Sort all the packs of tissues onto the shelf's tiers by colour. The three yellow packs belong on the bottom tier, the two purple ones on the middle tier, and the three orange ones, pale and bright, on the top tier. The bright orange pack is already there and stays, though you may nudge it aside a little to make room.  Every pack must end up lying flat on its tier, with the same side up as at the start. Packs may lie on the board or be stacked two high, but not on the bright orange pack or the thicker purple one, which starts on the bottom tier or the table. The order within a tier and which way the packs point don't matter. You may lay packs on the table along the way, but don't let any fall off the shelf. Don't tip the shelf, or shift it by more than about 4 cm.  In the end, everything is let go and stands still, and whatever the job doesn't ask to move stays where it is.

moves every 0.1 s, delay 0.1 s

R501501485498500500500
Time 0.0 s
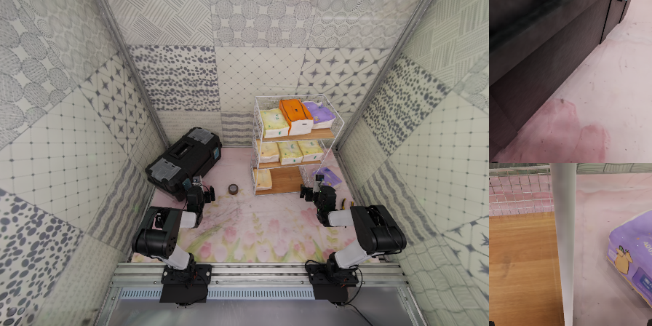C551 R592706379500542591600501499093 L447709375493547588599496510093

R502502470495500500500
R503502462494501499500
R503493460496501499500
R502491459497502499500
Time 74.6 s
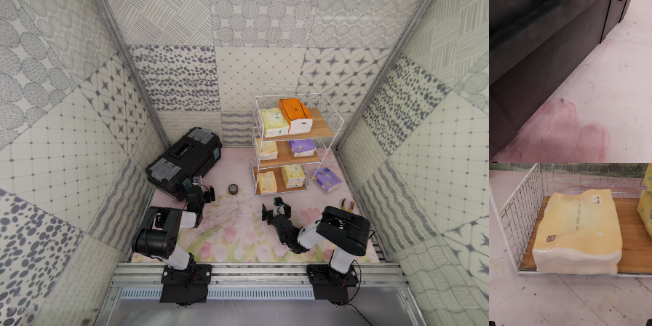C551 R539708353484530594599499517092 L447709375493547588599496510093

R506505497
R506503498501503499500
R506503498
R506504498
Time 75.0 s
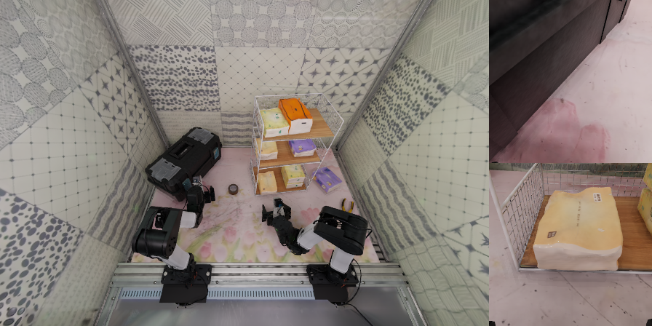C551 R539709352484530594599500516092 L447709375493547588599496510093

R506504498
R505504498
R503503499
hold
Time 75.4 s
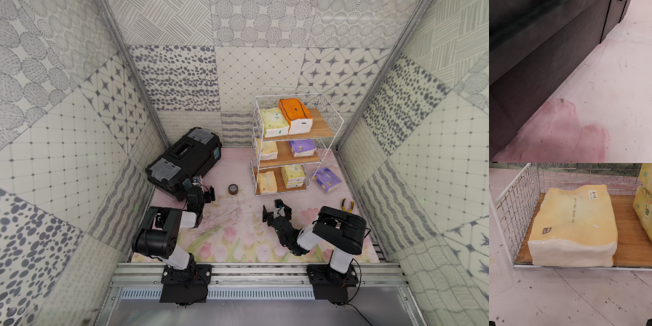C551 R540710352486530595599498515092 L447709375493547588599496510093

hold
hold
hold
R496501510502499501500
R492503520503498502500
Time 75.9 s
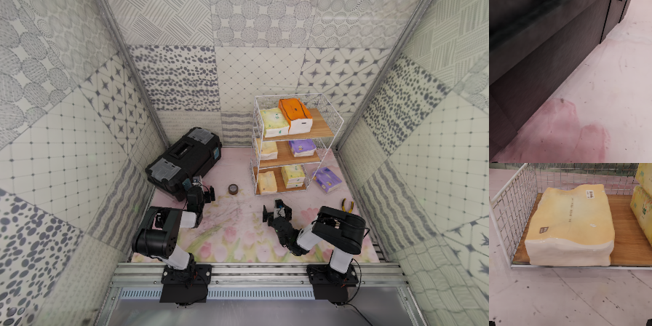C551 R540710352487529595599498514092 L447709375493547588599496510093

R490506529503498502500
R488503534504498502500
R487500533504497502500
R487501531503497501500
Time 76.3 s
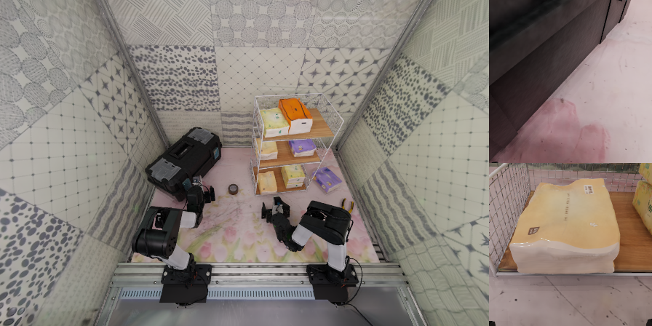C551 R540714359489528595599498512092 L447709375493547588599496510093

R489500527502497500500
R490499525501497500500
R491498522500496500500
R492498522500496499500
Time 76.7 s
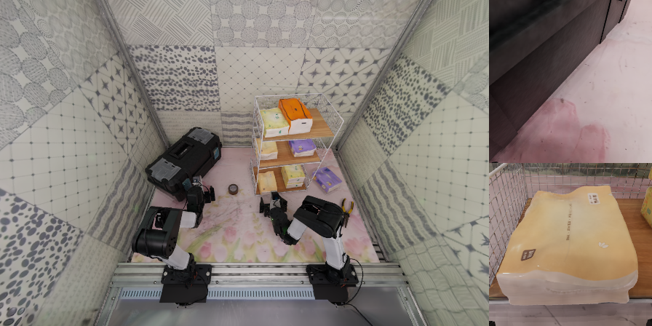C551 R538715367490527596599499511092 L447709375493547588599496510093

R493500521500497499500
R493502518499497498500
R494503515499497498500
R495503511499497497500
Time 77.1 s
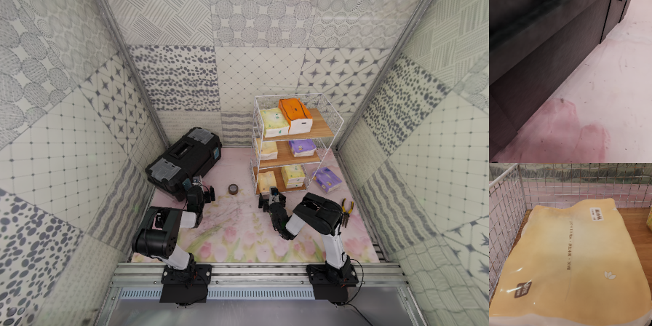C551 R537714372489525596599501511092 L447709375493547588599496510093

R496503511499497498500
R496502511499497498500
R496501513499497498500
R495500514499498498500
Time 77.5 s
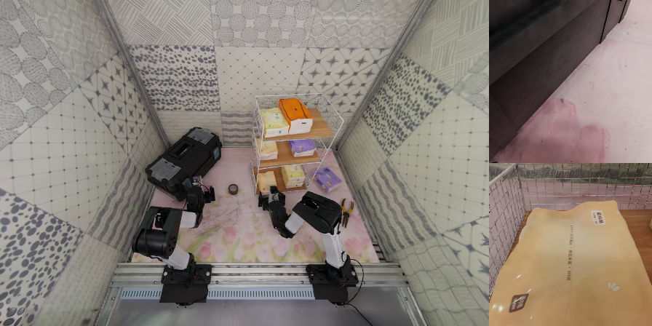C551 R537715374489525596599501511092 L447709375493547588599496510093

R495501511499497498500
R496503508499497498500
R497504505499497497500
R497503505499497498500
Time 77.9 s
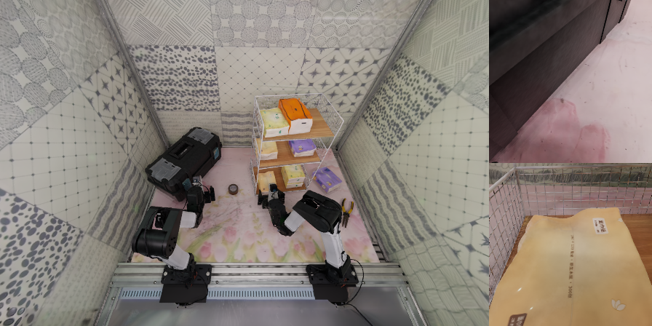C551 R536714376489525596599501511092 L447709375493547588599496510093

R497501505499498498500
R497500505
R497500504
R498501502
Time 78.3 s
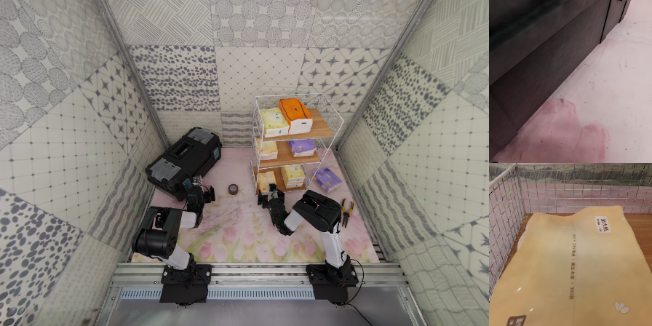C551 R536715377489526596599500512092 L447709375493547588599496510093

hold
hold
hold
hold
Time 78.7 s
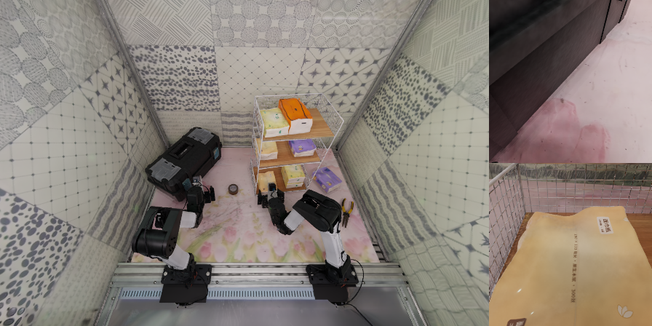C551 R536715377488526596599499512092 L447709375493547588599496510093

R500500500500500500460
R500499500500500500460
R500499500500500500460
R500499500500500501460
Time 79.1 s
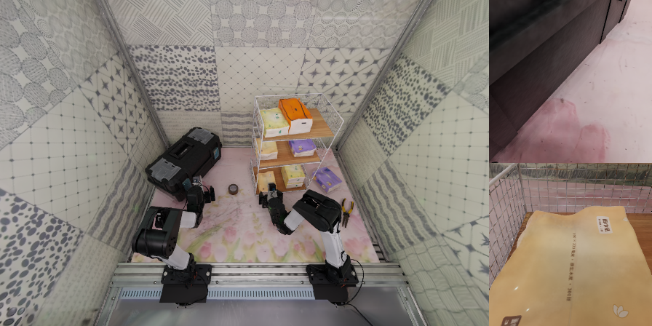C551 R536715377488527596599498513078 L447709375493547588599496510093

R500499500500500501460
R500499500500500501460
R501494498501500501490
R502489496502501500490
R504483489504502501490
R506477482506502502490
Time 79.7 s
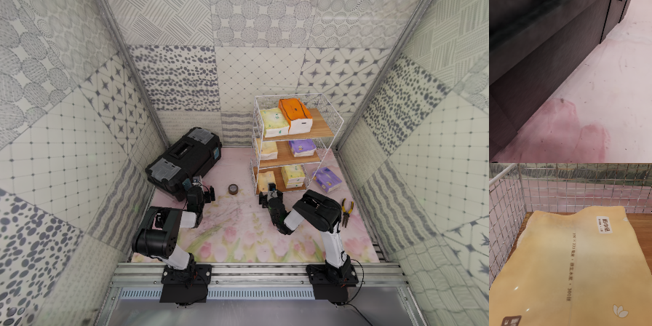C551 R536715377488527596599498513078 L447709375493547588599496510093

R512475470507503502490
R513473462508503502490
R511473470508504503490
R512468471507505502490
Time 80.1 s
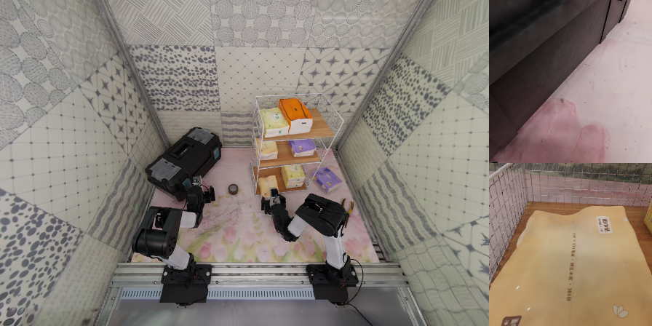C551 R539714368488527595599495514078 L447709375493547588599496510093

R514465470505505501490
R516466467504505500490
R517468465502505499490
R519474464500506497490
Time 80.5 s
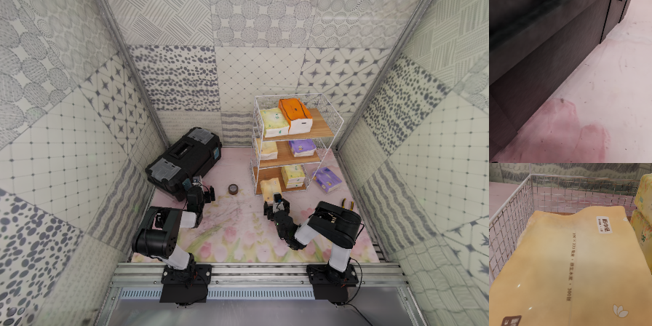C551 R540706358488524596599494514078 L447709375493547588599496510093

R521478463499506496490
R523472460499505495490
R526467458499504493490
R530456467498503494490
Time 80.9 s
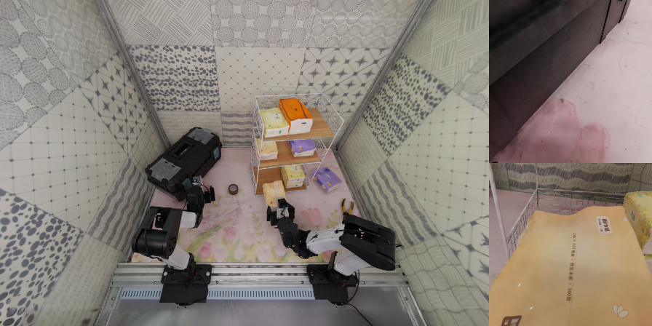C551 R542695347487523596599493515078 L447709375493547588599496510093

R533449479497503494490
R535446492496505494490
R532441498496504494490
R533441501496504494490
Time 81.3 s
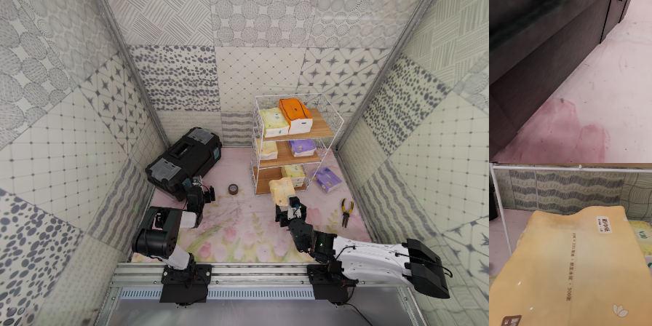C551 R549674340486522597599496515078 L447709375493547588599496510093

R532442500496503495490
R530442499496501495490
R528440499496500496490
R529439499496500496490
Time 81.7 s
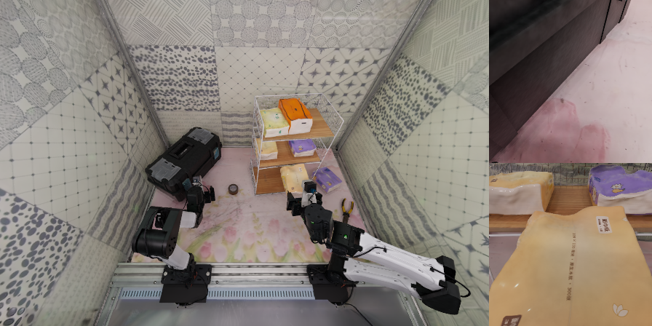C551 R557652342490524597599496511078 L447709375493547588599496510093

R528438498496500497490
R527439497496499497490
R525442498495499496490
R525445497495498496490
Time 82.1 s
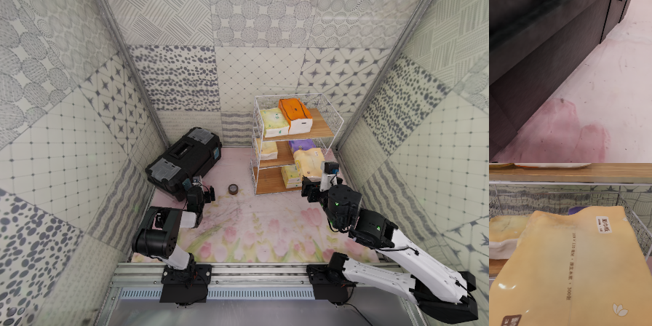C551 R566629343493525597600498508078 L447709375493547588599496510093

R524445497495498496490
R523444496495497497490
R521441496496496498490
R517443507498496499490
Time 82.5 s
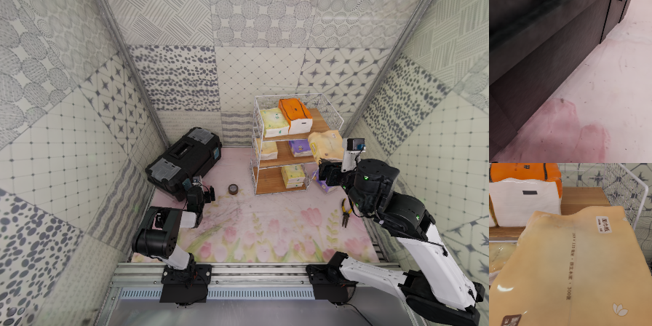C551 R575607345495528596600498506078 L447709375493547588599496510093

R513446518500496500490
R504467530501496500490
R496483536502495500490
R491496539501495500490
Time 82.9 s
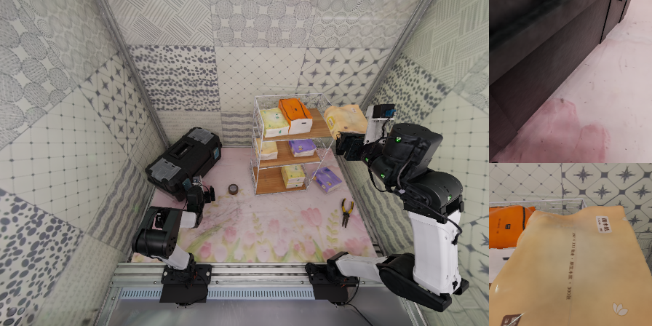C551 R582590353498526596600499502078 L447709375493547588599496510093

R492489528505496502490
R494484529507498502490
R496484530508499502490
R498484534508500502490
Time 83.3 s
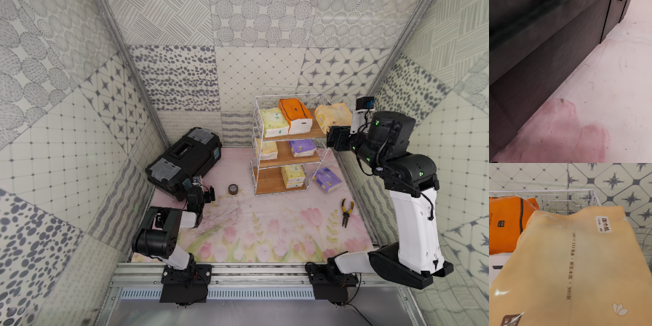C551 R579594365496532595600498505078 L447709375493547588599496510093

R498486527507500502490
R497486523507500501490
R498483518508500502490
R500480516509500502490
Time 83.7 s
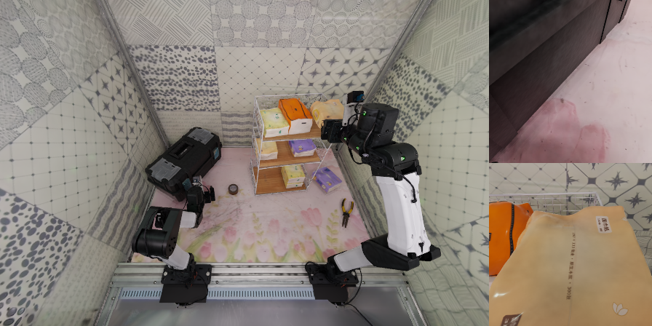C551 R579597375497533594600498504078 L447709375493547588599496510093

R500481515508500502490
R499482513507500501490
R498483511507500501490
R499484509507500501490
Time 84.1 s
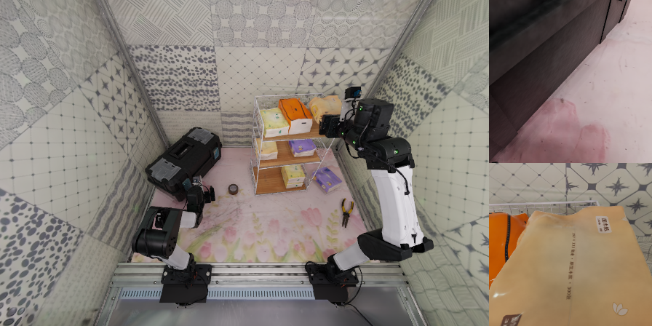C551 R578596380497532595600499503078 L447709375493547588599496510093

R500485508507500501490
R501484509507500501490
R500483509507500501490
R500483506507500501490
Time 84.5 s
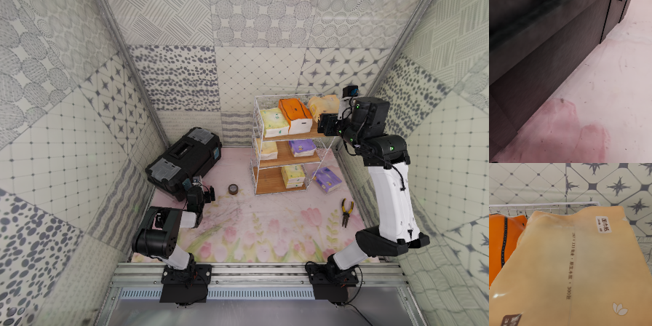C551 R578597382497533594600499503078 L447709375493547588599496510093

R500483503507500501490
R500483500507500501490
R500483500507500501490
R500483500507500501490
R500483500507500501490
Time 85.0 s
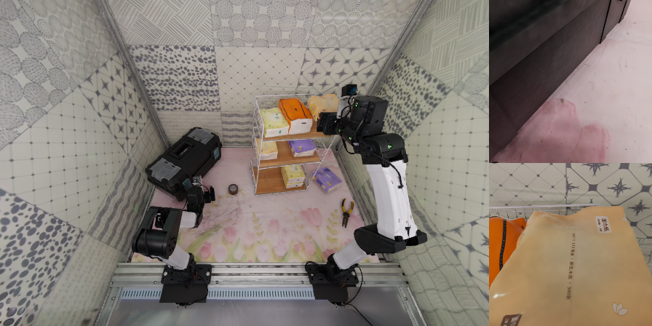C551 R578597384497532595600499503078 L447709375493547588599496510093

R501484499506500501490
R501487498505500501490
R501491498503500501490
R501497499
